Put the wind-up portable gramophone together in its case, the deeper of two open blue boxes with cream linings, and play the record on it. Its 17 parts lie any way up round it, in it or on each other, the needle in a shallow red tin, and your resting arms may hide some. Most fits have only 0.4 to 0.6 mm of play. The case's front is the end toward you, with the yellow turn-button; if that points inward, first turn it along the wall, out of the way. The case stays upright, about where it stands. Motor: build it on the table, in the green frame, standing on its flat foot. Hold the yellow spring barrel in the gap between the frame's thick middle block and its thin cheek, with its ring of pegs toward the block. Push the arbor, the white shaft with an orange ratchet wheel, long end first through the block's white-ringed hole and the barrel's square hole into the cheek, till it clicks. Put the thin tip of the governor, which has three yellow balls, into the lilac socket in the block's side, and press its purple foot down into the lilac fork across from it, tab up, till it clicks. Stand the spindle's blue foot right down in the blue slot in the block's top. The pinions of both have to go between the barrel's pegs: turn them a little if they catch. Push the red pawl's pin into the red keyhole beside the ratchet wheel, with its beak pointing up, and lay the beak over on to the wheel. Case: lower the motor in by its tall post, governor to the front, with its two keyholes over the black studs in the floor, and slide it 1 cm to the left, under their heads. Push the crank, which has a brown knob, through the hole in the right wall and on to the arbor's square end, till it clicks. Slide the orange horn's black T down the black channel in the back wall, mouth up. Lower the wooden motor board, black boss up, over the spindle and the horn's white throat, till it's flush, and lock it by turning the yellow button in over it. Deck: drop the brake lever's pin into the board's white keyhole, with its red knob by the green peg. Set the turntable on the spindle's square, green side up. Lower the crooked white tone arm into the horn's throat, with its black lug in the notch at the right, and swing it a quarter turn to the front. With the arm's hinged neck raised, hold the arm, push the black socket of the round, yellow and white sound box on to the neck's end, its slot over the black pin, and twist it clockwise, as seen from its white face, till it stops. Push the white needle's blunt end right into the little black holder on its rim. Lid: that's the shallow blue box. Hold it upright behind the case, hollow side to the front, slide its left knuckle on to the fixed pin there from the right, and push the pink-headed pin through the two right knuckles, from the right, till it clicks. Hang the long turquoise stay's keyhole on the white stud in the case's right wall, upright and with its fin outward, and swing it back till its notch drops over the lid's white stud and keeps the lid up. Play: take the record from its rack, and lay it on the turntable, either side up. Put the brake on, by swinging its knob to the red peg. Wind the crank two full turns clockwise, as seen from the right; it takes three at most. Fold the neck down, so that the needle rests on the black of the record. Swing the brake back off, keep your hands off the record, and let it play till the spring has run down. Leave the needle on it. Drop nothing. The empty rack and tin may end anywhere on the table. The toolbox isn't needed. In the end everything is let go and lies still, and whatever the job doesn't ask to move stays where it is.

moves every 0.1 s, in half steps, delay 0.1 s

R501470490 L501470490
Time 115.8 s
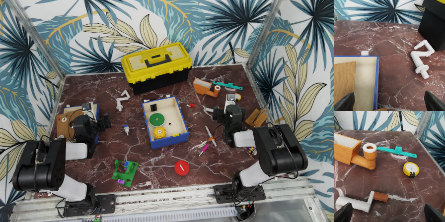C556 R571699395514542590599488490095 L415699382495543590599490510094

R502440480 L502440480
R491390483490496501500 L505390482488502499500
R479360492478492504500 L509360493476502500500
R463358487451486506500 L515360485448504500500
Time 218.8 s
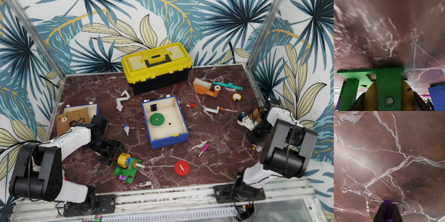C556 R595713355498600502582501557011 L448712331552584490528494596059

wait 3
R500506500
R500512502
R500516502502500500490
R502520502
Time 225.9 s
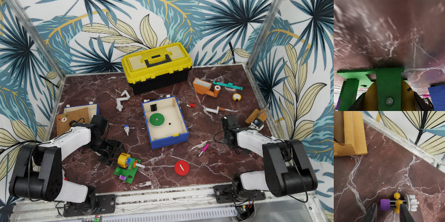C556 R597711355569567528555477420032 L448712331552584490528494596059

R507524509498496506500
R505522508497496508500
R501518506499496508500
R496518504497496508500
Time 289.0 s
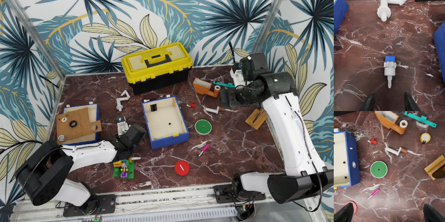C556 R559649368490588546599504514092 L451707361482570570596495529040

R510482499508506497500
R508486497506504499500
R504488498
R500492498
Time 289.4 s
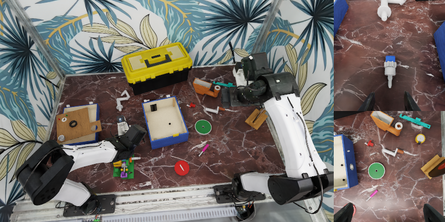C556 R560647368493587548599502511092 L451707361482570569596496529040

hold
hold
hold
L495514514500502502500
L490524527
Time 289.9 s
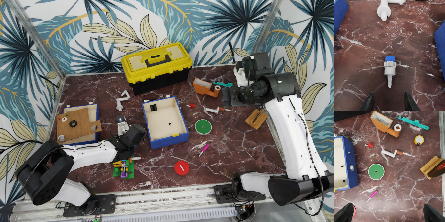C556 R560646368493587549599502510092 L451707361482570569596496529040

L489530535500504502500
L492520529
L501512530502506496500
L504510528504506494500
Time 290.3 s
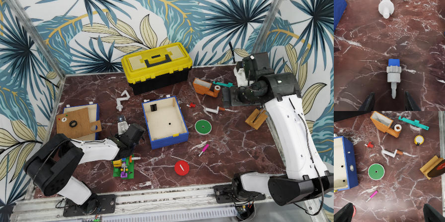C556 R560646368493587549599502510092 L449712365480570569596499529040

L502512526502506496500
L500512524502506496500
L502506518500506496500
L503506516
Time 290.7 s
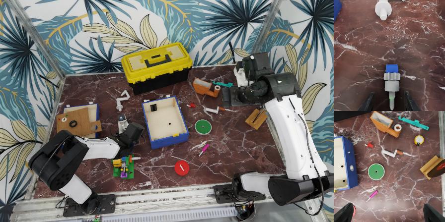C556 R560646368493587549599502510092 L449714367481569570596498528040

L503508516
L500510520
L500508520
L503502516
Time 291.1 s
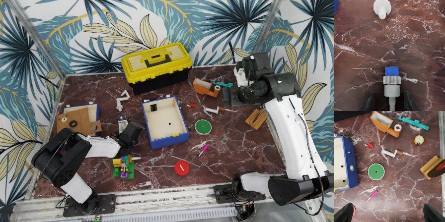C556 R560646368493587549599502510092 L448716369481570569596499527040

L507496515502502494500
L507494513502502494500
L505494512
L505494512
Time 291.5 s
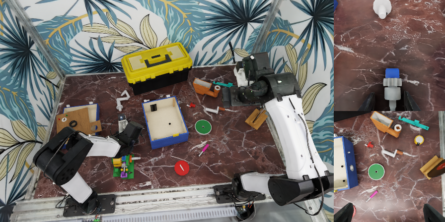C556 R560646368493587549599502510092 L448717369482570569596498527040

L505496510
L505494508
L505496506
L503496506
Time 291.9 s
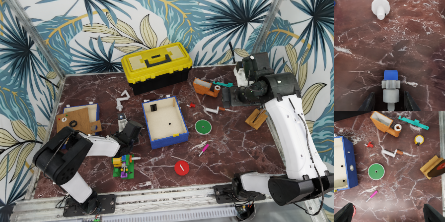C556 R560646368493587549599502510092 L448717370483570569596497527040

L500498504
hold
hold
hold
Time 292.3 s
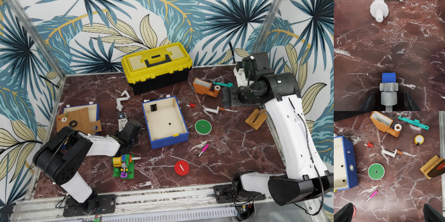C556 R560646368493587549599502510092 L449716371484570570596496526040

L500500498500500502479
L500500498500500502479
L500500498500500502490
hold
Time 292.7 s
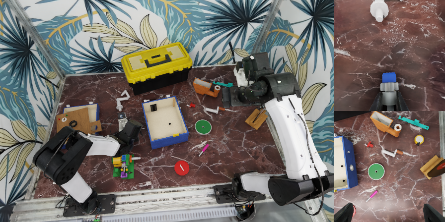C556 R560646368493587549599502510092 L448716371484570570596496526020

hold
hold
L498500500500500502480
L498500500500500502480
L498500500500500502482
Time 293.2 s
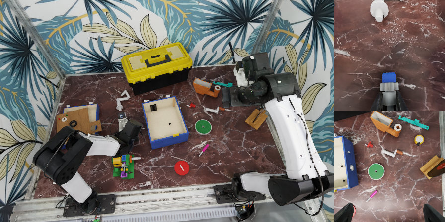C556 R560646368493587549599502510092 L448716371484570570596496526019

L498500500500500500482
L498500500500498500482
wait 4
L498482500
L498464498
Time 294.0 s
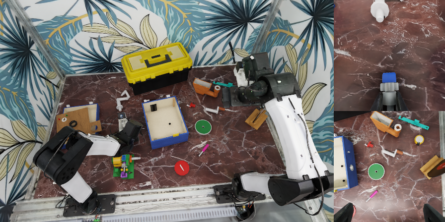C556 R560646368493587549599502510092 L448716371483570570596497527019

L493456487488492481490
L486450479475484460490
L483462462463476441490
L485484443451472434490
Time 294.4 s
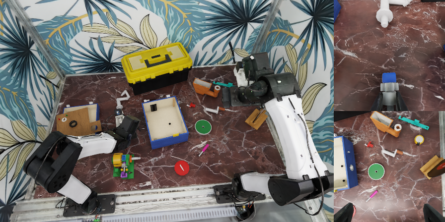C556 R560646368493587549599502510092 L446709371486574565594490532019

L495500419444472429490
L504500406440470427490
L510484403442464425490
L518468401444462425490
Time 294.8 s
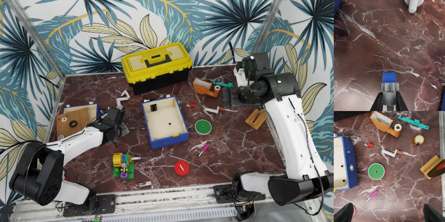C556 R560646368493587549599502510092 L441707364501589545580472553019

L526454402446460425490
L531448398446458427490
L535444399444456427490
L537442399444454427490
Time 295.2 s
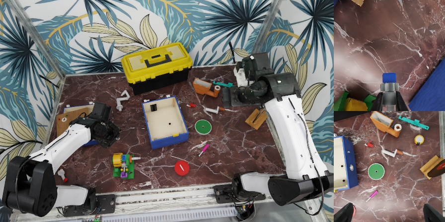C556 R560646368493587549599502510092 L441701353524594526555465576019

L540444403444452427490
L544446405446452425490
L547452414446452425490
L549460420446450425490
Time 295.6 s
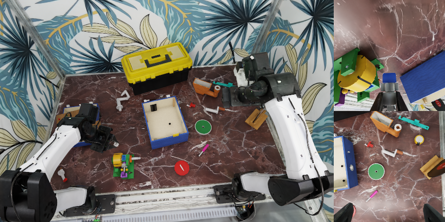C556 R560646368493587549599502510092 L442695342546587515523472593019

L548486426448456429490
L548500436451458434490
L538506457466472449490
L530504476481484464490
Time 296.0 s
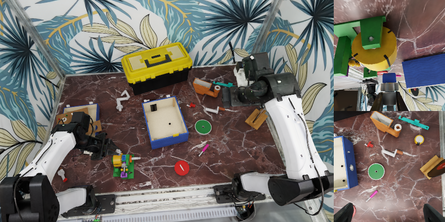C556 R560646368493587549599502510092 L446696333566575509495492600019

L523496492494492475490
L519494492496496482490
L517494489495496486490
L515494487493496485490
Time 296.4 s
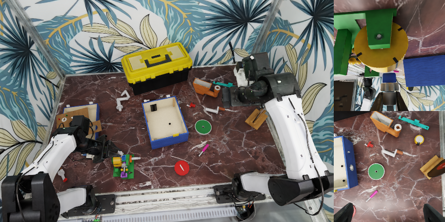C556 R560646368493587549599502510092 L447697333571570510491495599019

L513494485493498485490
L513494483493498485490
L511494487493498489490
L509494491495498492490
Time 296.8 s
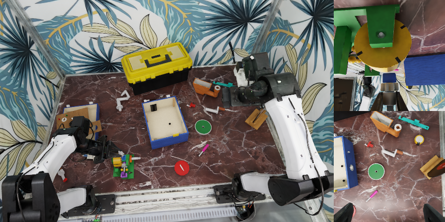C556 R560646368493587549599502510092 L448697332573568510490497599019

L504494494
L502496494
L500498496
hold
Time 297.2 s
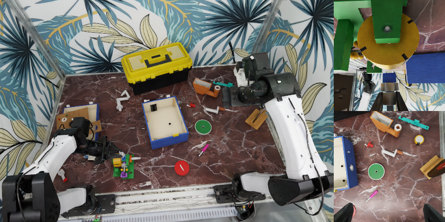C556 R560646368493587549599502510092 L449696331575566509489499599019

hold
hold
hold
L500508500502498504490
L500512500501496508490
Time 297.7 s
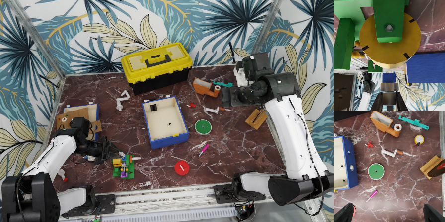C556 R560646368493587549599502510092 L449696331575566509489500599019

L500516502503494510490
L499520508505492514490
L499516510503496512490
L497512510503498510490
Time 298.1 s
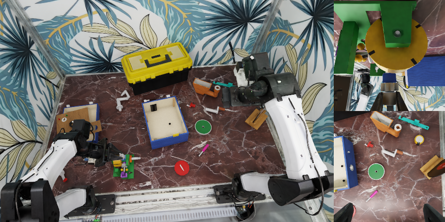C556 R560646368493587549599502510092 L450698330573567511485500599019

L495508514503498508490
L497506510503500506490
L497506510503502506490
L497504508504502504490
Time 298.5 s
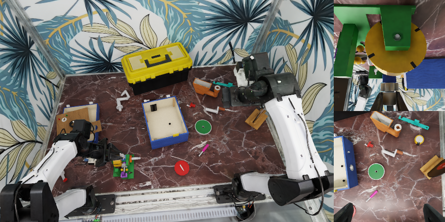C556 R560646368493587549599502510092 L449698330572569512483500599019

L499504508504502504490
L500502506
L500502504
hold
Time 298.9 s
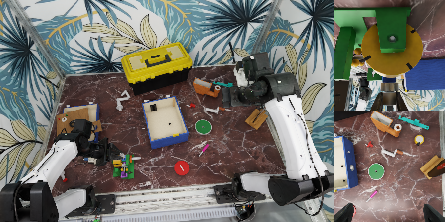C556 R560646368493587549599502510092 L449699331570570513484498599019

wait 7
L502498502500498498490
L502500502
L502504502
L502508500500496496490
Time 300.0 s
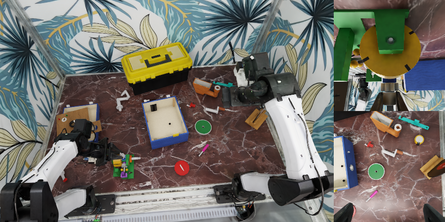C556 R560646368493587549599502510092 L449699331570570513484498599019

L502512498
L502518496
L504520494
L503524492
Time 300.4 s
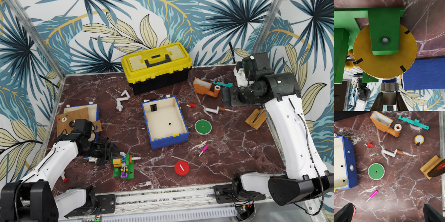C556 R560646368493587549599502510092 L450699332571569515484496599019

L499528490494498501490
L497532486492498503490
L500500500500500500490
L500500500
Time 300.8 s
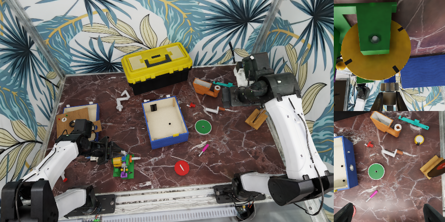C556 R560646368493587549599502510092 L450699334573567517483493598019

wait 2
L497498494
L493492483492502505490
L492488477489502507490
L494488481492502505490
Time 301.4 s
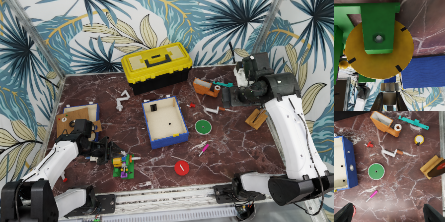C556 R560646368493587549599502510092 L450699333572568515483495598019

L495494486496502504490
L497498490
L497498494
L498496496
